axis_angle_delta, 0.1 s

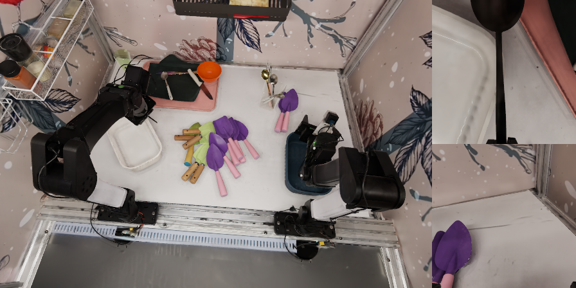R 356 -355 124, 95 -25 -18, -27 -96 -7, 88. L 337 292 139, 40 15 -90, 79 -56 26, 6. Camera -131 -3 843, 45 2 -89, 7 -100 1

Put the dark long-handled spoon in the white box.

left position: -3.5 0.8 0.8; rotation: -0.17 -0.37 -0.91 4.8; gripper: 0.0
